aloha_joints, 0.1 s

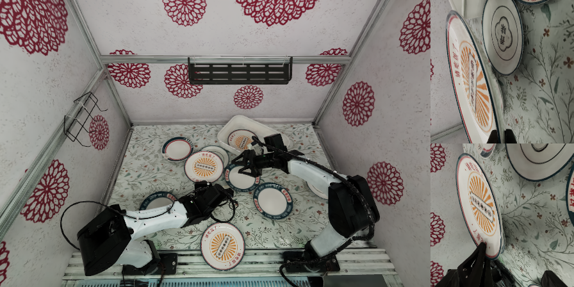R joints 20 96 64 -20 -48 51, 335 -44 165, 14 84 -52, -13 -50 -86, 63. L joints -56 79 39 -9 -47 51, 274 102 128, 86 1 -51, -51 1 -86, 4. Camera -132 63 881, 64 -1 -77, -1 -100 0
[-0.985, 1.386, 0.676, -0.162, -0.812, 0.884, 0.04, 0.345, 1.677, 1.120, -0.344, -0.841, 0.898, 0.67]

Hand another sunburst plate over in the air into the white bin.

[-0.985, 1.386, 0.676, -0.162, -0.812, 0.881, 0.00, 0.355, 1.688, 1.125, -0.325, -0.832, 0.907, 0.68]
